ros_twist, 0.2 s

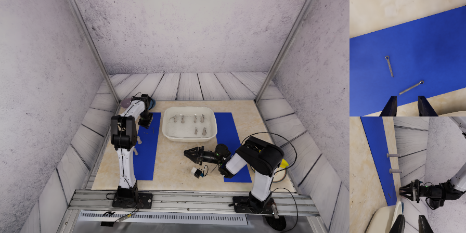R 213 29 128, 17 98 -4, 2 3 100, 14. L 443 291 66, 9 4 -100, 97 -24 8, 23. Camera -157 50 862, 65 6 -76, 4 -100 -4

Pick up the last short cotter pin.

right_twist: {linear: {x: 0.000, y: 0.000, z: 0.000}, angular: {x: 0.00, y: 0.00, z: 0.00}}
right_gripper: {position: 0.014}
left_twist: {linear: {x: -0.012, y: 0.021, z: -0.029}, angular: {x: -0.03, y: 0.06, z: 0.20}}
left_gripper: {position: 0.022}
